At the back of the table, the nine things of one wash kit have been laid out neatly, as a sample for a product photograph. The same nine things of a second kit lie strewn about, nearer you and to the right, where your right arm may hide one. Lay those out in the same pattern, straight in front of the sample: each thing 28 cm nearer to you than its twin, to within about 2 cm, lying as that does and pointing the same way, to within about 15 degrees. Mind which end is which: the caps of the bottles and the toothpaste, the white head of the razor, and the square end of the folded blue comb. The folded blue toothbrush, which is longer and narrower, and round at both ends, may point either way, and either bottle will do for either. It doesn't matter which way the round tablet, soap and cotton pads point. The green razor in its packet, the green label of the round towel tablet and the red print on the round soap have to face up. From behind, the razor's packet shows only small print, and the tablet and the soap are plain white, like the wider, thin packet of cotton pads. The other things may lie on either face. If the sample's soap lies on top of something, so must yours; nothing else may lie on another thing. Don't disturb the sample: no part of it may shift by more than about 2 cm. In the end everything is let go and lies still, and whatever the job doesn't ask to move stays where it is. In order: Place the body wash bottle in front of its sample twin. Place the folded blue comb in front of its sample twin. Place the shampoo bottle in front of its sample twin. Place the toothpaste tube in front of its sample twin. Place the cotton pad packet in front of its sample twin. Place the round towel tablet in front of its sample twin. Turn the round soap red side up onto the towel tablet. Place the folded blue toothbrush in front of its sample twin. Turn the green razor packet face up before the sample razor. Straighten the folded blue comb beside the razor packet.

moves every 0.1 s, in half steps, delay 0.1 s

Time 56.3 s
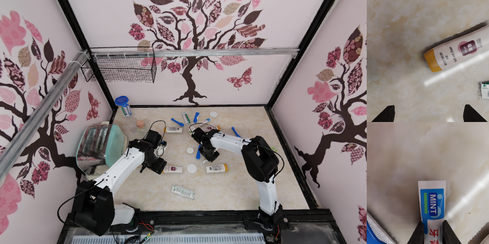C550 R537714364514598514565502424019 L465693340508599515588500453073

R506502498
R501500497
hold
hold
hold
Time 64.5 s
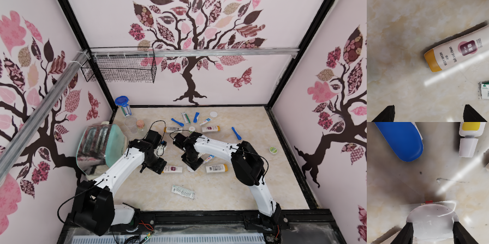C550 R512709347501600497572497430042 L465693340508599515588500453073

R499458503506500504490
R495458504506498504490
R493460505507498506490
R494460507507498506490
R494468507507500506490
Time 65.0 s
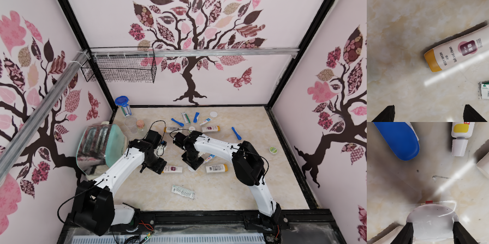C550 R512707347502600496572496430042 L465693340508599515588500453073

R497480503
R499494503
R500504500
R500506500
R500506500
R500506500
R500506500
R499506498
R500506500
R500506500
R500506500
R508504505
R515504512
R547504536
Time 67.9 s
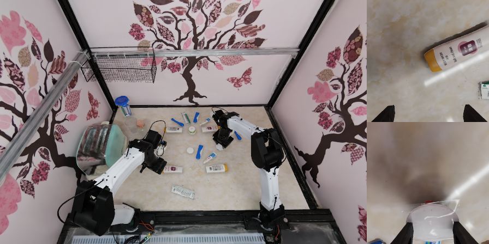C550 R555710380500600500571500429042 L465693340508599515588500453073

R498530501
R499526498
R499524496
R498524494
R500524494
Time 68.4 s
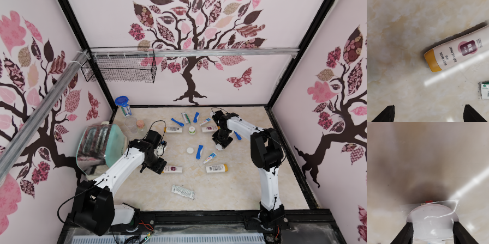C550 R555711381499600501571501429042 L465693340508599515588500453073

R500520494
R499514496
R497504499
hold
hold
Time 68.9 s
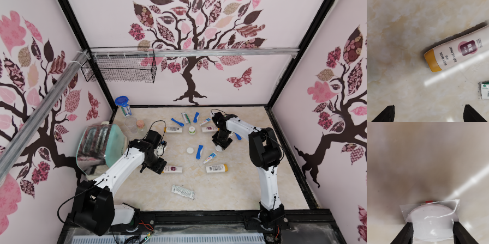C550 R555714381500600499571499430042 L465693340508599515588500453073

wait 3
R497498499501500502520
R497498499501500502520
R497498499501500502515
hold
R498496501
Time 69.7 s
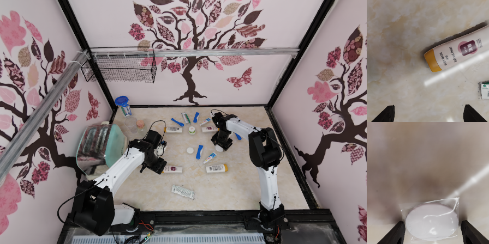C550 R555715380500600498571499430061 L465693340508599515588500453074

R500496500
R500478500
R500462500
R501436502
R499412503
R498412507
R502424499
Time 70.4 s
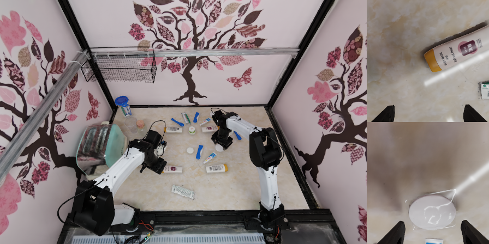C550 R555710381500600498571499430061 L465693340508599515588500453074

R523448492502498499516
R540462492500496500516
R581470494502492499509
R620474490502490499500
R650478491503486501500
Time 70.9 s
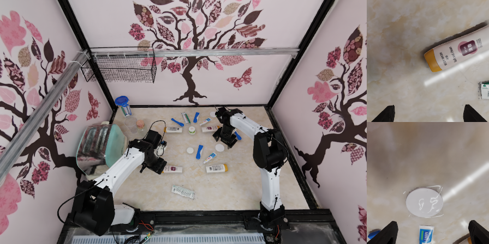C550 R561705379500600497573498432076 L465693340508599515588500453074

R657476498507482502500
R656478500509476501500
R653480499509472501500
R653480499509470501500
R654482496508470499500
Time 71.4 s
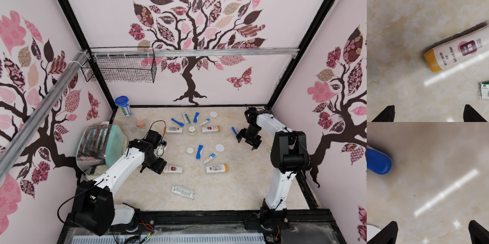C550 R594704377499600496576498436077 L465693340508599515588500453074

R654482495506470500500
R654482495506470498500
R636482499506472498500
R620486503504474499500
R578498499499478498500
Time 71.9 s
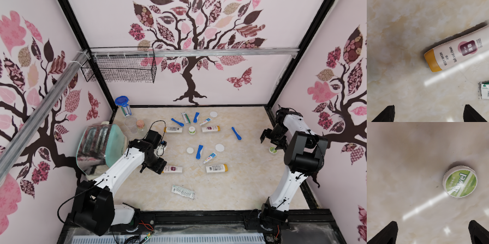C550 R625701375499600500583501444077 L465693340508599515588500453074

R547502495496482500500
R520502497496488500500
R511498502497492499500
R508498504
R508498504
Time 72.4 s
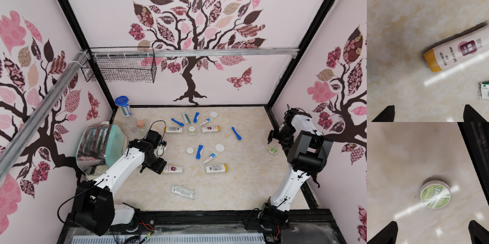C550 R633702375499600500587501451077 L465693340508599515588500453074

R508498504
R510498503
R507500502
R504500499
hold
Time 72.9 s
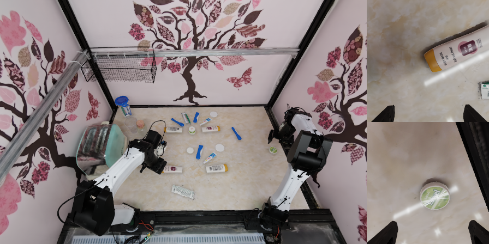C550 R633701375500600499588500452077 L465693340508599515588500453074

hold
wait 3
R503514501
R503528501
R504550500
R504568499
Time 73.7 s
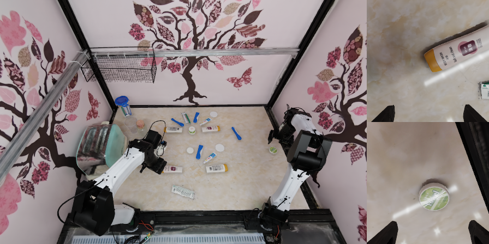C550 R633703375500600499588500452077 L465693340508599515588500453074

R505570496
R506562500
R508544504
R508532504
R505520502
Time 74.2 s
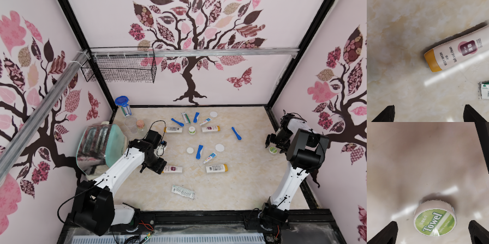C550 R634713375500600498588499452077 L465693340508599515588500453074

R504516499
R502512495
R502512493
R501512491
R501512491
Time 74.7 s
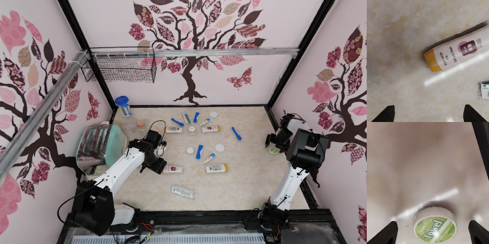C550 R634714376500600500588500452077 L465693340508599515588500453074

R500510494
R499506498
hold
hold
hold
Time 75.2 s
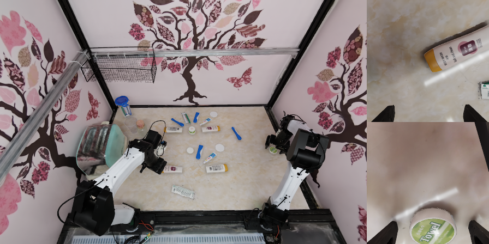C550 R634715375500600499588499452077 L465693340508599515588500453074

R499502498501500502460
R499502498501500502460
R499502496498500501469
R499502496498500501485
R499502496498500501486
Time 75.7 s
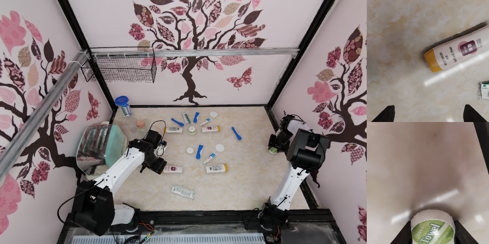C550 R634715376500600500588500452042 L465693340508599515588500453074

R499502496498500501486
R499488496
R499476496
R499454496
R499430496
R501418504
R503414509506500498490
R503430508506500498490
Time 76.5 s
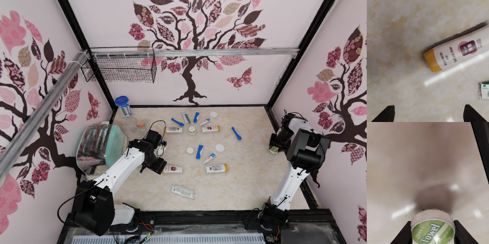C550 R634711374498600496588500452042 L465693340508599515588500453074

R502442506508500497490
R503450508509500497490
R504452511509500497490
R504452511511500496490
R505452513511500496490
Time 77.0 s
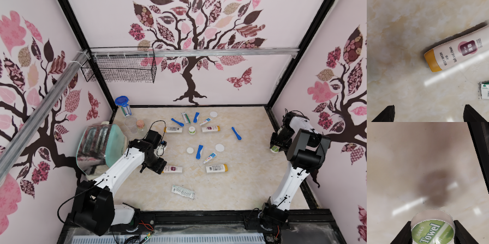C550 R634709373497600494587500452042 L465693340508599515588500453074

R505456513511500496490
R504468511509500497490
R502488506
hold
R500508500
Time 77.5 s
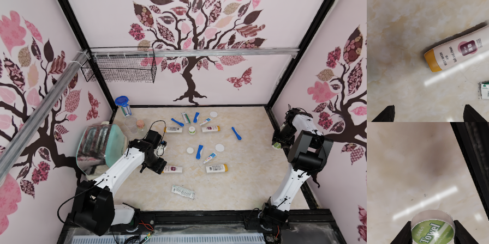C550 R634702375500600500587500452042 L465693340508599515588500453074

R500508500
R500508500
R500508500
R500508500
R500508500
R500506500
R500506500
R500506500
R490506497
R479506495
R438506482
R402502472
R360490466
R344474470509504497490
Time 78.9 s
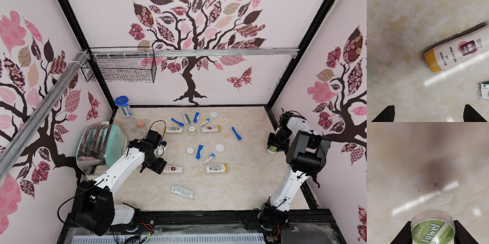C550 R625706370498600495588499453042 L465693340508599515588500453074

R340474470511508496490
R340480465509510497490
R341488463506514498490
R341490461506516500490
R342490458506518500490
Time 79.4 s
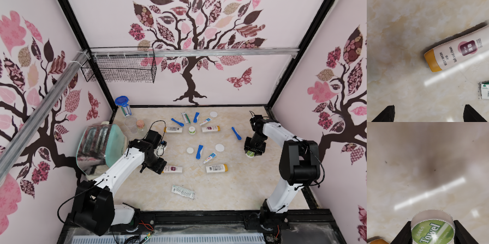C550 R590704363500600496591499458042 L465693340508599515588500453074

R341490456506518500490
R343490456504518500490
R343490456504518500490
R344490457504520500490
R339492461503520501490
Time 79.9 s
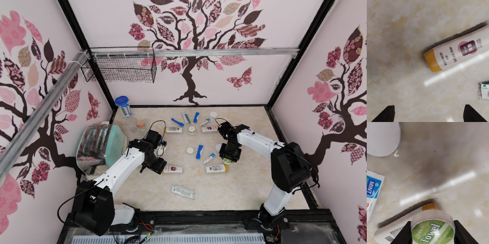C550 R556703353500600498591499459042 L465693340508599515588500453074

R342498458500520500490
R344502453497518499490
R364506454497518497490
R378510458497518497490
R424524468497516497490
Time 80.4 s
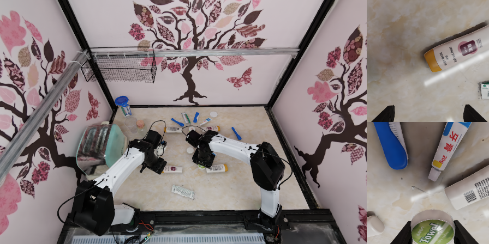C550 R522703346498600500591502458042 L465693340508599515588500453074

R458536477496514495490
R488544485496512495490
R494548496499510498490
R497546497500506500490
R500546496
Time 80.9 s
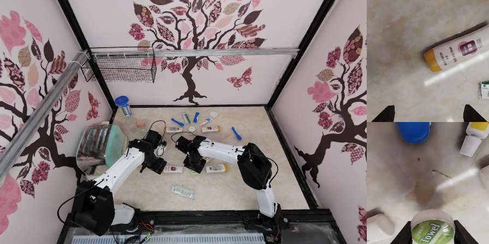C550 R514709342499600499588500453042 L465693340508599515588500453074

R500538496
R500530494
R500520494
R502514493
R504514492
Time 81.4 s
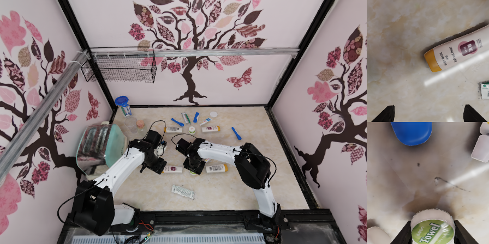C550 R513713343498600500588502453042 L465693340508599515588500453074

R505514490498504494490
R505514490498504494490
R507512491498504494490
R506506493
R504502494
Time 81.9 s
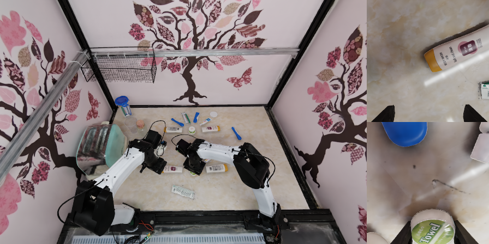C550 R514715343499600499587500451042 L465693340508599515588500453074

R504502494
R505502496
R505502496
R503502497
R503502497
R503502497
R503502497
R503502497
R503502497
R503502497497498499514
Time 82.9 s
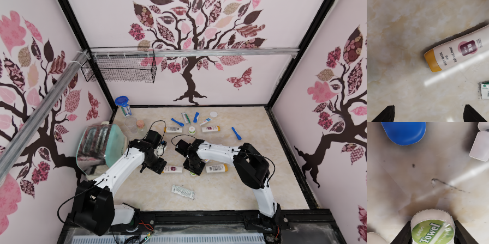C550 R514715342500600500587500451042 L465693340508599515588500453074

R503502497498500501511
R502502499498500501508
R494502502
R496502501
R496502501
R496484501
R497464503
R497438503
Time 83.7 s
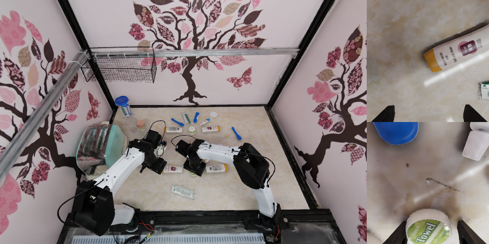C550 R515715342501600499587498451053 L465693340508599515588500453074

R497412503
R490412512504498505500
R488422515507496508500
R488438543509478507521
R485448569510458509521
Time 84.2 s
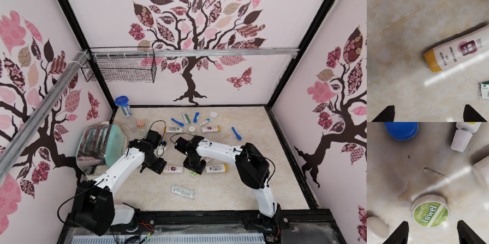C550 R515709341504600496588495452057 L465693340508599515588500453074

R475450622513426512512
R478468660514402508500
R483480662513392506500
R488480647514390503500
R495474596511412502500
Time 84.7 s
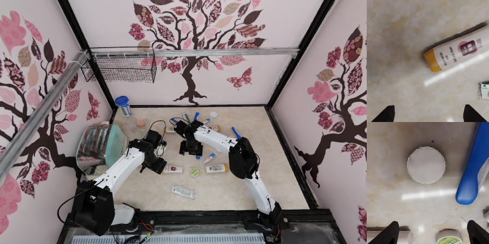C550 R510705366497600501600503493073 L465693340508599515588500453074

R498470558509434501500
R503470525504460500500
R501472515504476500500
R498476511505486502500
R496478512506492504500
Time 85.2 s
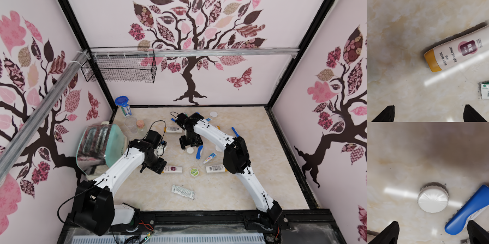C550 R510705374498600502597502525073 L465693340508599515588500453074

R493478515508496505500
R493478515508498505500
R492478514508498505500
R492480514506498504500
R495484510506500504500
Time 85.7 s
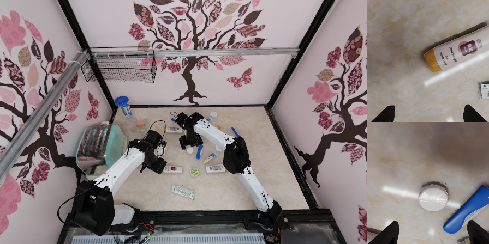C550 R510703375497600502596502528073 L465693340508599515588500453074

R498490505
R504504499
R504502499
R503496501
R501494502
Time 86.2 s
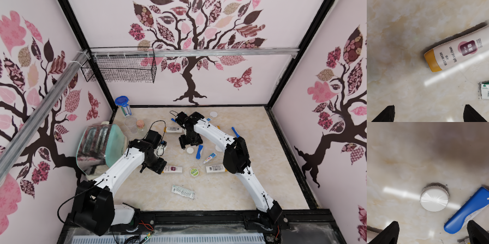C550 R509703375496600503596503528073 L465693340508599515588500453074

R501494502
R501492502
R501490502
R501490502
R501490502
R500492500
R500492500
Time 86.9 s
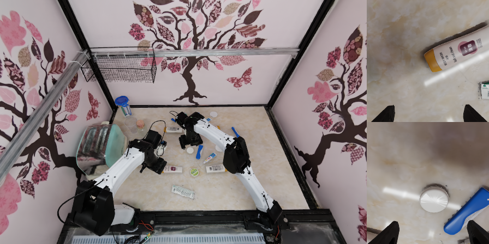C550 R509703375496600503596503528073 L465693340508599515588500453074

R500494500
hold
hold
hold
R501514502497500499488
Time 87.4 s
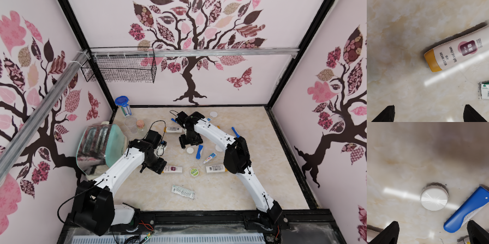C550 R509702375496600504596503528073 L465693340508599515588500453074

R501528502497500497488
R501550502493500494493
R501572502491500493500
R503584501490500491500
R503594501490500489500
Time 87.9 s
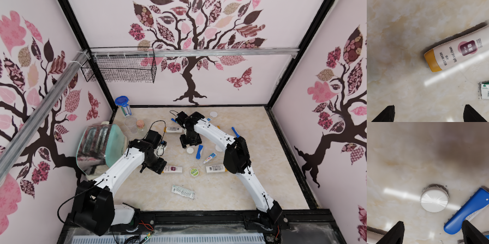C550 R509703376496600504596503528062 L465693340508599515588500453074

R506586498490500489500
R506574498490500491500
R505560496491500493500
R507552495491500493500
R507550495491500493500
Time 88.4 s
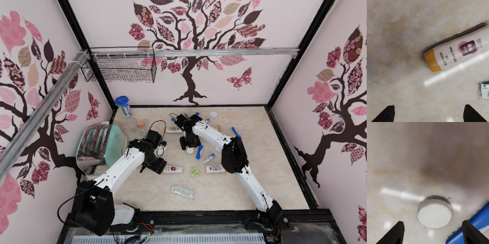C550 R509709377498600502596502528062 L465693340508599515588500453074

R506548493491500493500
R504546494493500494500
R503544497493500494500
R503538497494500496500
R503526497494500496500
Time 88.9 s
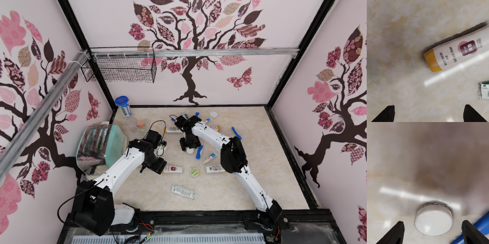C550 R509713376500600500596500528062 L465693340508599515588500453074

R500508500
R500506500
R503506497
R503506497
R503506497
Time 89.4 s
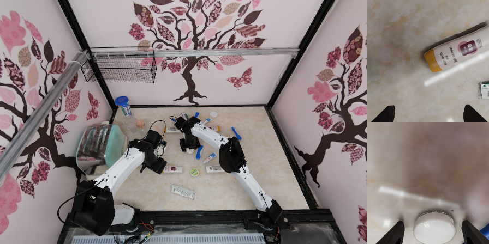C550 R509715377500600500596500528062 L465693340508599515588500453074

R503506497
R503506497
R503504497
R503506497
R503504497
R503504497500500500462
R503504497500500500462
R503506497499500498480
R500504496497500499486
R500506496497500499486
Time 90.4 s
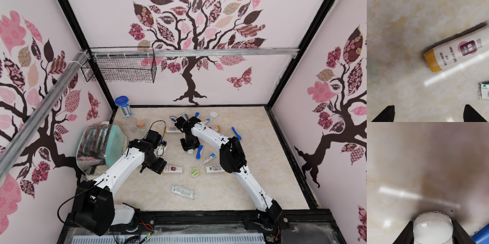C550 R509715377500600500596500528039 L465693340508599515588500453074

R500504496497500499486
R500504496
R500504496
R501504497
R501504497
R501504497
R501504497
R501504497
R501504497
R503504497
R501504497
R503504497
R503504497
R503504497
R503476497502500499490 L504498500504502499516
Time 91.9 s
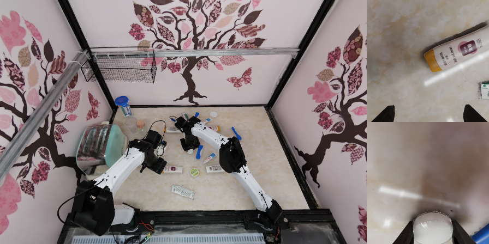C550 R509715377500600500596500528039 L465693340508599515588500453074

R501446497503500501490 L508496499508506497516
R501426497503500503490 L526486497523520487509
R498406501507500506490 L545474494540534477500
R494406496509500518490 L570458493558552460500
R496418489505502526490 L589446499567564445500
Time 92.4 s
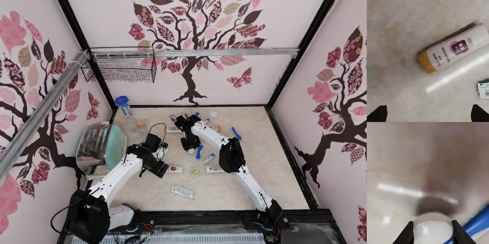C550 R510712375502600497596499528039 L467692338515596524584500445090

R499408462499508554490 L603440502567572433500
R485374459501514585490 L612434503567578426500
R474340448506520615490 L618426503563580417500
R454322451510524637490 L619416499563582411500
R445324444512524647490 L619406492558584402500
